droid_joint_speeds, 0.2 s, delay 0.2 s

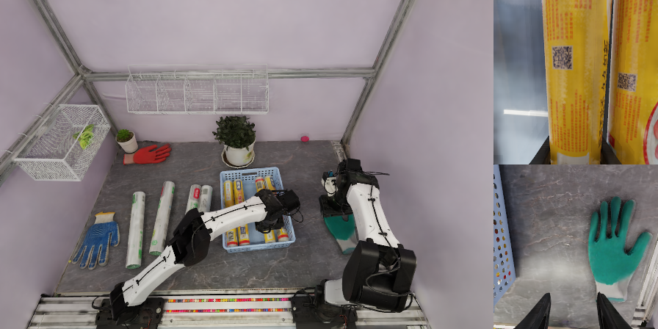R joints -13 82 66 -64 -4 -19, 277 -354 141, 20 3 -98, 10 -99 -1, 46. L joints -62 148 134 -68 -12 -68, 284 -145 26, 24 -2 -97, 11 -99 5, 38. Camera -114 -61 879, 63 -1 -77, -1 -100 0

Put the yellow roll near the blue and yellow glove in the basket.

[0.00, 0.00, 0.00, 0.00, 0.00, 0.00, 0.51, 0.00, 0.00, -0.01, 0.01, 0.00, 0.00, 1.00]
